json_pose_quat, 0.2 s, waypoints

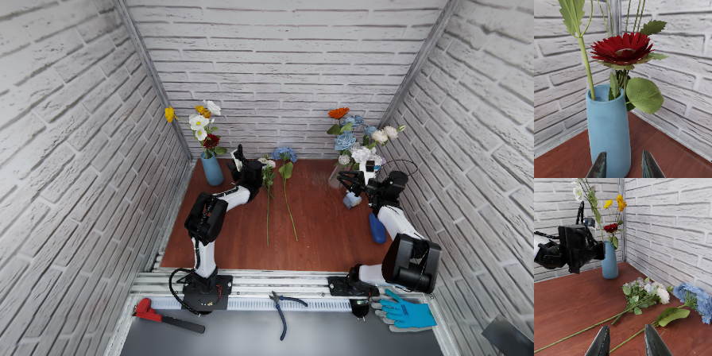R 353 -243 310, 46 89 0, 89 -46 -2, 22. L 483 241 242, 67 74 -4, 74 -67 -2, 24. Camera -131 64 894, 63 0 -78, 1 -100 1
{"right": {"position": [0.353, -0.243, 0.310], "rotation": [0.371, -0.609, -0.362, -0.601], "gripper": 0.022}, "left": {"position": [0.483, 0.241, 0.242], "rotation": [0.289, -0.662, -0.287, -0.629], "gripper": 0.024}}

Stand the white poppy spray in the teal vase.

{"left": {"position": [0.496, 0.299, 0.256], "rotation": [0.349, -0.581, -0.329, -0.657], "gripper": 0.025}}
